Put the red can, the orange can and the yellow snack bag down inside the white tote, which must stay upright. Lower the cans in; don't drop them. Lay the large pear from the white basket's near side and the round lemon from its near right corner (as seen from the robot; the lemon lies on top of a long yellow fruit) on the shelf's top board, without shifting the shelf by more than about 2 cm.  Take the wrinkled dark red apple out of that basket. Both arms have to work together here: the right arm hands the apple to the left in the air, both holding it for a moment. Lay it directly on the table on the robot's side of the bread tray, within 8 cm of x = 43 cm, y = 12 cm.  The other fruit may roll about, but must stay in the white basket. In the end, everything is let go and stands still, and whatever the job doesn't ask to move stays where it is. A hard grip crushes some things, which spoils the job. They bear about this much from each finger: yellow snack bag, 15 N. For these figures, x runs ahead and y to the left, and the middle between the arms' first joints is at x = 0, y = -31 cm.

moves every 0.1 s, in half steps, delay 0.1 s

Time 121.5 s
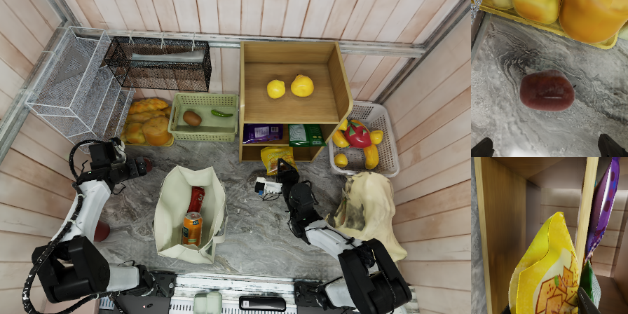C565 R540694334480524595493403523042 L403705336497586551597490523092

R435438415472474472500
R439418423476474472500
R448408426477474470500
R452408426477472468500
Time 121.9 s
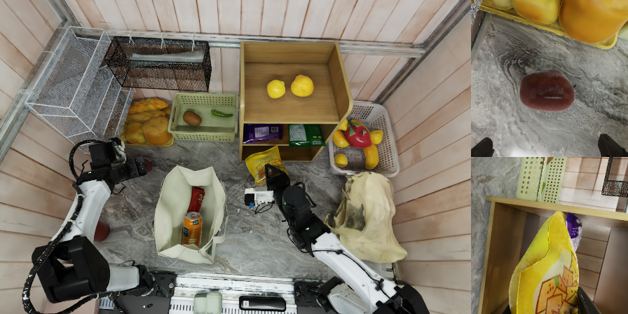C565 R526678323467532589482406528042 L403705336497586551597490523092

R454412426475472464500
R451414424475470462500
R441426421472466458500
R429444420472462454500
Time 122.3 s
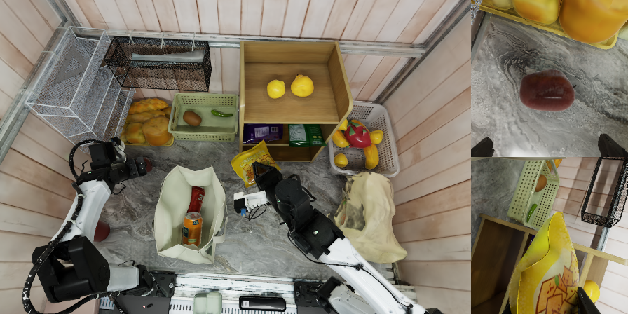C565 R515656315457540581469409528042 L403705336497586551597490523092

R429488426470464452500
R436516429470468452500
R448528436472472454500
R447528440474474458500
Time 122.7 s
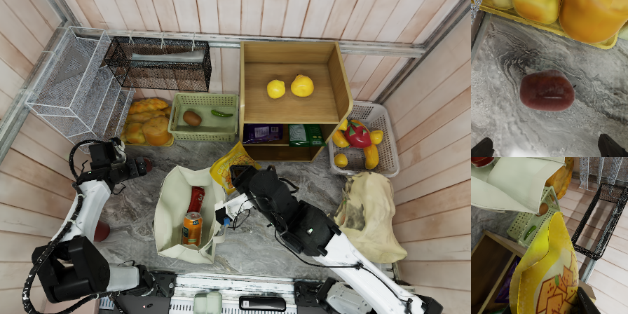C565 R499647307451554569451418529042 L403705336497586551597490523092

R445526442479474460500
R449526444481474461500
R449540448481474461500
R452550454481474461500
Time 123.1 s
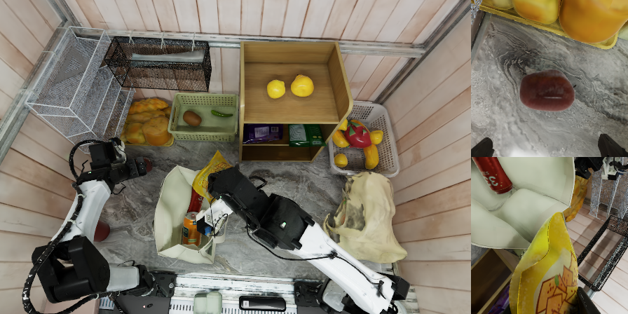C565 R486648302451566557437428529042 L403705336497586551597490523092

R454556454481474461500
R458568459481476461500
R465576465481476461500
R469582468481478461500
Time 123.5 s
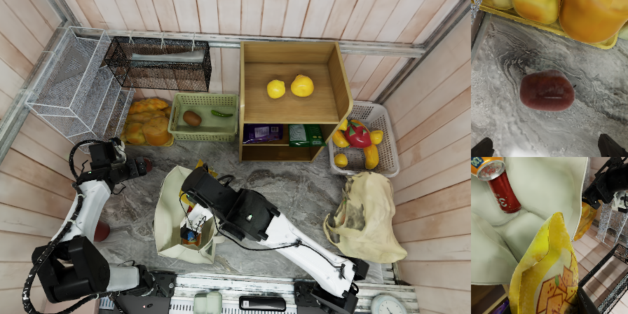C565 R473655300454576547425439526042 L403705336497586551597490523092

R486564471485482467500
R490568477487484469500
R494572480489484469500
R493570487489486471500
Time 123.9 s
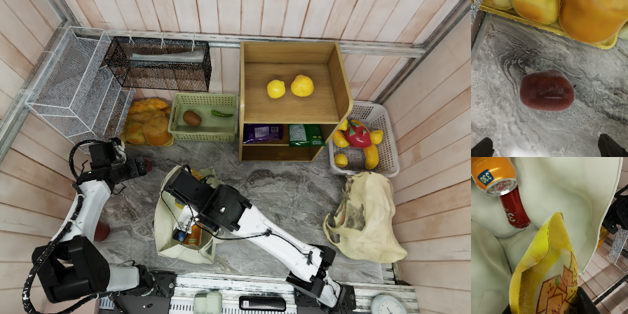C565 R467665300461583540418449525042 L403705336497586551597490523092

R491584491489486471500
R493590491491488471500
R503564486492490475500
R503562488494492478500
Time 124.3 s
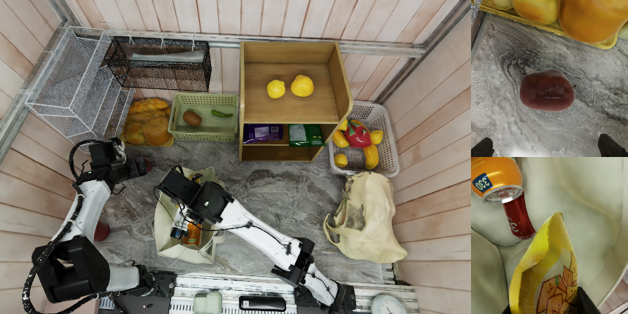C565 R462677302467587535413457524042 L403705336497586551597490523092

R501562490496492480500
R507550487496492482500
R507556489497494484500
R507558489497494486500
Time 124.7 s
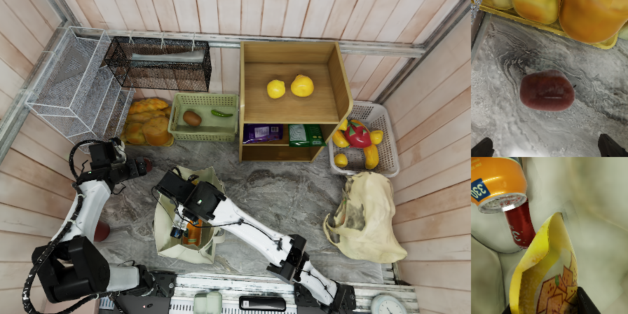C565 R461684303470589534411461524042 L403705336497586551597490523092

R509558489497494486500
R509534489499494490500
R507514493501494494500
R511510493501494494500
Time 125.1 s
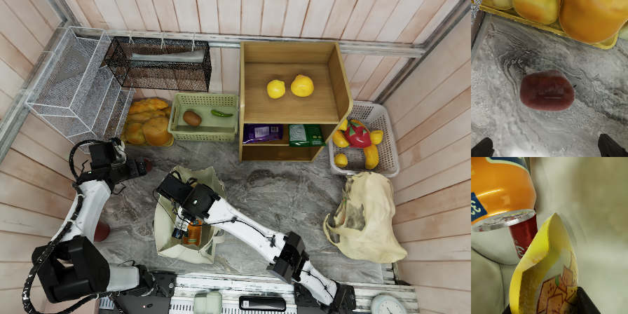C565 R460694303472591532410464524042 L403705336497586551597490523092

R515514491501494494500
R517512491501494494500
R517502491502494496500
R513486493504496500500
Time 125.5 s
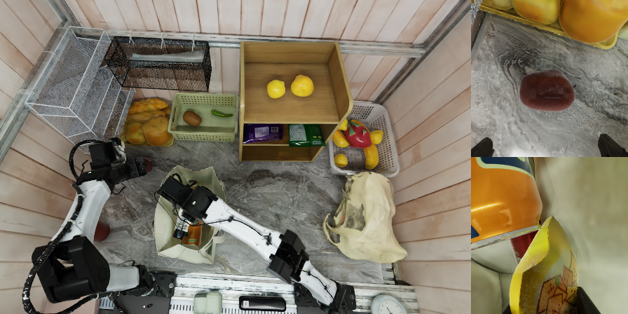C565 R459701303474591531409466524042 L403705336497586551597490523092

R515478491504496498500
R517474491504496498500
R517472491
R517472489502496498500
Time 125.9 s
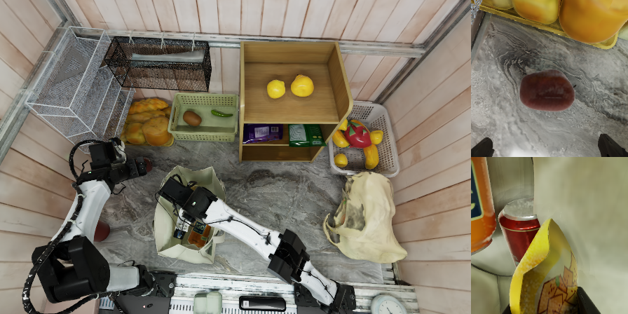C565 R459702304473591532409465524042 L403705336497586551597490523092

R517472489502496498500
R517472489502496498500
R517474491
R513480491
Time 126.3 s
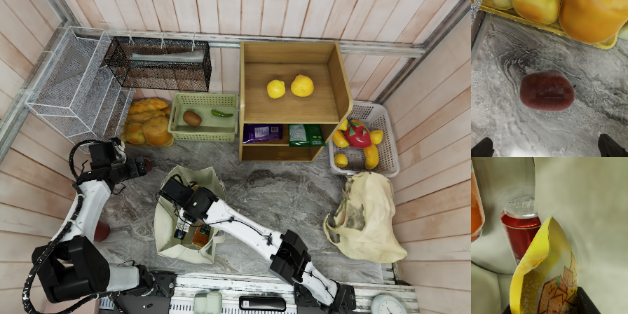C565 R460700303472590532409464523042 L403705336497586551597490523092

R511494491
R509506493498498494500
R510514495497498492500
R508512495498500494500
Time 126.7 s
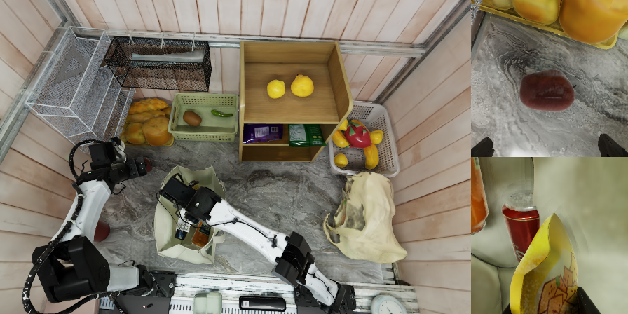C565 R460697303472590533409463521042 L403705336497586551597490523092

R504510498
R502508500
R500508500
R498506500
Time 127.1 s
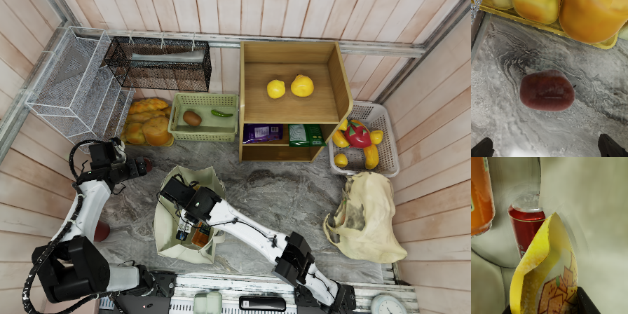C565 R461697302473591532409465521042 L403705336497586551597490523092

R498506500
R498506502
R498506502
R498506502
R498506502
R498506502
R498506502
R498506502
R498506502500500500514
R498504502500500500514
R498504500500500500508
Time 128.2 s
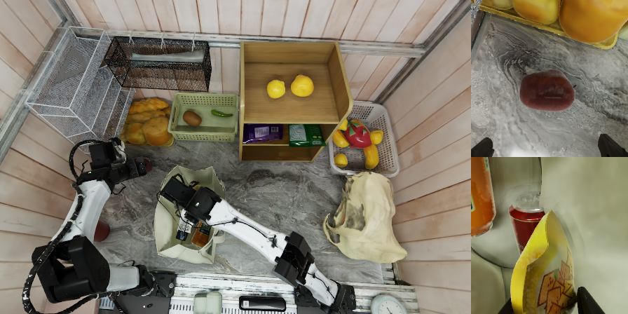C565 R461698302473591532409465522051 L403705336497586551597490523092

R498504500
hold
hold
R500492500504496496500
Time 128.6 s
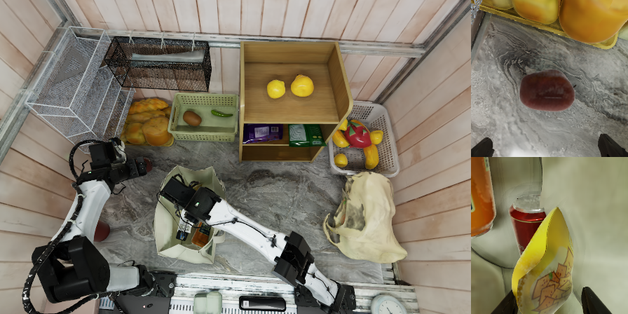C565 R461698302474591532409466522055 L403705336497586551597490523092

R502482500509494489500
R506468499515490483500
R514456495518486476500
R519442492522486476500
R526436494524488478500
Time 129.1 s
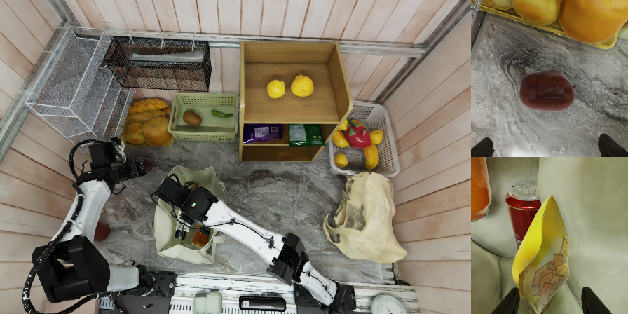C565 R460693304477589538407469517055 L403705336497586551597490523092

R530422501525498488500
R529408508526506500500
R529382508527508512500
R531352505528508524500
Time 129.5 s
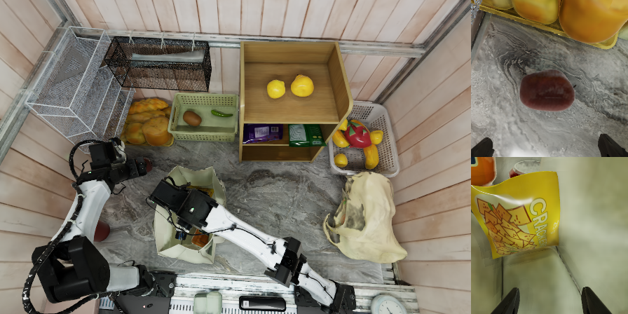C565 R462686304481586547405472512055 L403705336497586551597490523092

R526362500524504524500
R526342494527500530500
R525340490527496530500
R521346490526494528500
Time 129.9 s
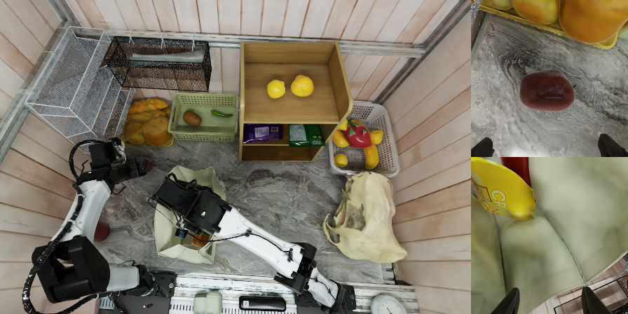C565 R465669305474579556408462511055 L403705336497586551597490523092

R519344488527494530500
R513374491522494524500
R511404491518496519500
R511430491513496513500
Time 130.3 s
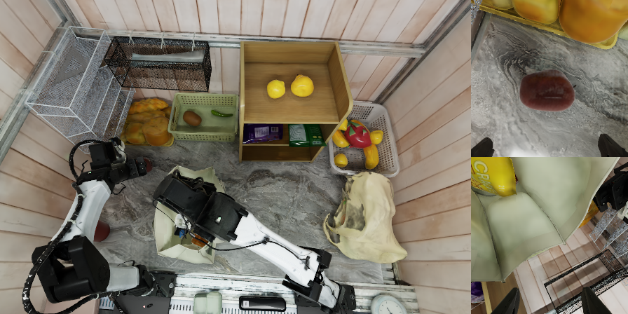C565 R466655304466571561412453506055 L403705336497586551597490523092

R509444493511498511500
R507444493511498511500
R509446493511498511500
R509452493509498509500
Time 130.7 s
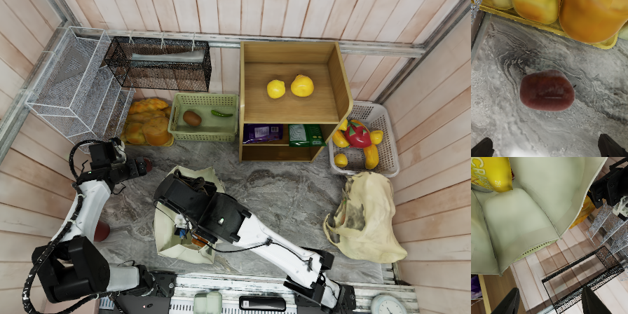C565 R466653304464569563413451504055 L403705336497586551597490523092

R508466495504500506500
R500490500
R496508502
R494526502498500494500
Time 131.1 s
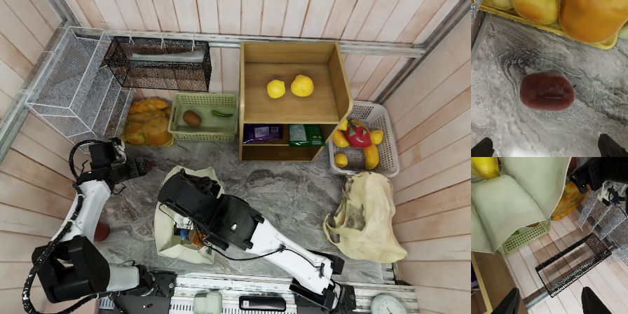C565 R468644303460564566416445501055 L403705336497586551597490523092

R494532502495500492500
R494530502495500492500
R494514501
R498508500
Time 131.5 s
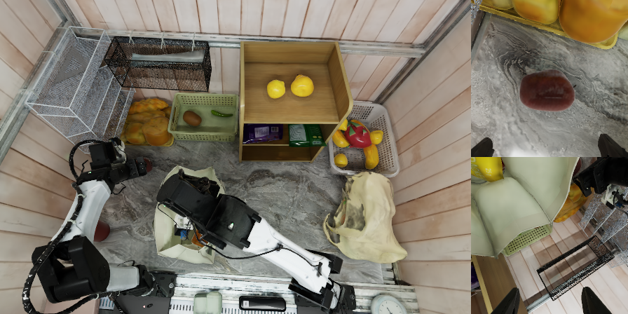C565 R468647303461566565415448502055 L403705336497586551597490523092

hold
R502494500
R500494500
R502494500
R500496500
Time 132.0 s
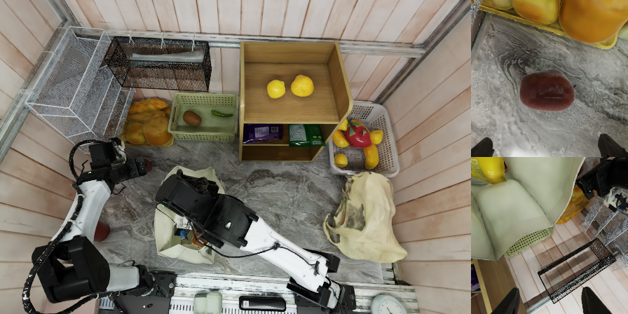C565 R467648304462566565414449502055 L403705336497586551597490523092

R500500500
hold
hold
hold
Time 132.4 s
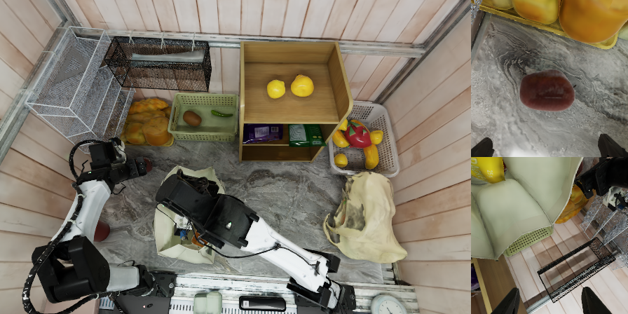C565 R467647304462566565414448502055 L403705336497586551597490523092

hold
hold
hold
hold
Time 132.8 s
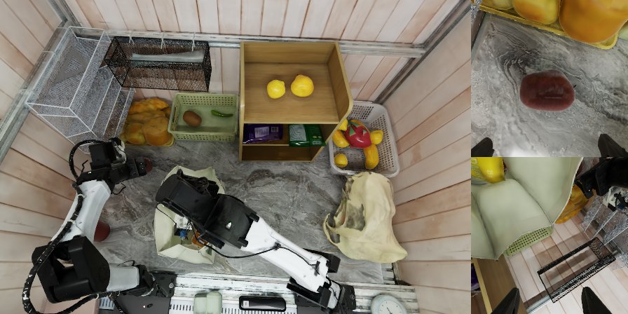C565 R467647304462566565414448502055 L403705336497586551597490523092

hold
hold
hold
hold
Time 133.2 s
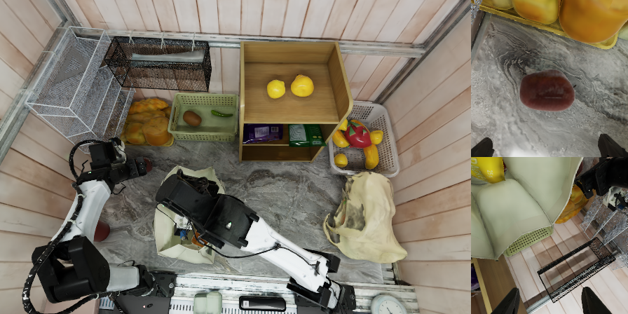C565 R467647304462566565414448502055 L403705336497586551597490523092

done
